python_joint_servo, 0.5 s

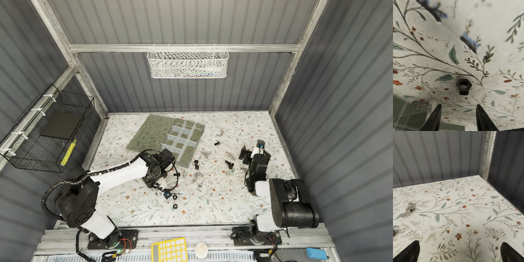R joints -3 84 16 53 11 5, 370 -353 110, 94 -24 -26, -25 -97 -4, 94. L joints -42 93 58 -52 -16 100, 245 150 52, 23 17 -96, -62 78 -1, 42. Camera -124 -50 874, 63 -1 -77, -2 -100 -1
right.servo_j([-0.060, 1.465, 0.285, 0.923, 0.194, 0.084])
right.gripper.move(0.094)
left.servo_j([-0.725, 1.622, 1.021, -0.899, -0.283, 1.754])
left.gripper.move(0.042)

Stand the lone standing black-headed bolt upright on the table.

left.servo_j([-0.731, 1.664, 0.928, -0.774, -0.290, 1.754])
left.gripper.move(0.041)
